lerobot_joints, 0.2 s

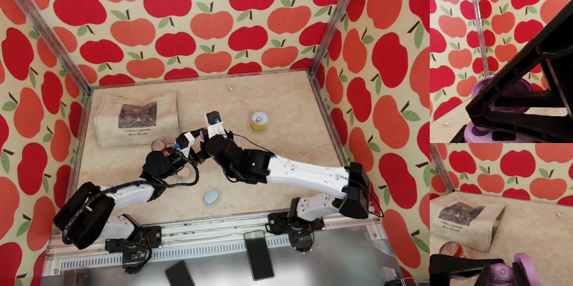R joints 66 75 63 -15 41 23, 259 -2 287, 88 33 -33, 33 -94 -7, 20. L joints -42 79 24 65 18 3, 251 1 250, 48 -86 17, -86 -50 -10, 59. Camera -164 3 977, 48 -3 -88, -10 -99 -2
{"right_j1.pos": 65.6, "right_j2.pos": 75.1, "right_j3.pos": 63.2, "right_j4.pos": -15.2, "right_j5.pos": 41.4, "right_j6.pos": 23.0, "right_grip.pos": 21, "left_j1.pos": -42.2, "left_j2.pos": 78.7, "left_j3.pos": 24.5, "left_j4.pos": 64.7, "left_j5.pos": 18.0, "left_j6.pos": 2.8, "left_grip.pos": 64}

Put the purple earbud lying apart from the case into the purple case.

{"right_j1.pos": 65.6, "right_j2.pos": 75.7, "right_j3.pos": 63.3, "right_j4.pos": -15.7, "right_j5.pos": 41.1, "right_j6.pos": 23.2, "right_grip.pos": 16, "left_j1.pos": -42.2, "left_j2.pos": 78.7, "left_j3.pos": 24.5, "left_j4.pos": 64.7, "left_j5.pos": 18.0, "left_j6.pos": 2.8, "left_grip.pos": 49}
